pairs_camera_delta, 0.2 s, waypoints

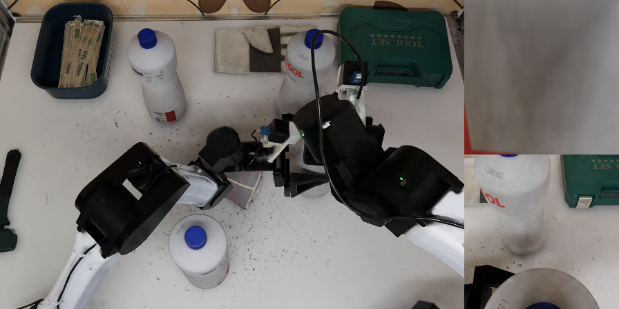R 159 -50 665, 9 -45 89, 100 8 -6, 30. L 164 -1 776, 99 -3 -15, -3 91 -42, 90. Camera 854, -1 -40 -92

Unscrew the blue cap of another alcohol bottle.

R: position x=+0 y=+0 z=+0 rotation rx=+0.0 ry=+0.0 rz=+0.0 grip=-16 | L: position x=+0 y=-2 z=+0 rotation rx=+0.1 ry=+0.1 rz=-0.4 grip=+1
